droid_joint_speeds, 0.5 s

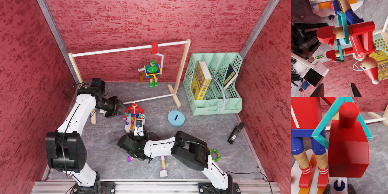R joints 69 131 81 -1 68 48, 322 84 70, 95 -12 -29, -12 -99 3, 19. L joints -3 93 83 -66 44 -88, 330 172 219, 14 -70 -70, 96 -8 28, 34. Camera -119 73 890, 63 -1 -77, 0 -100 2

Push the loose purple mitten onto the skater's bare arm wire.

[-0.11, -0.78, -0.41, -0.57, -0.48, -0.29, 0.78, 0.00, 0.00, 0.00, 0.00, 0.00, 0.00, 0.62]
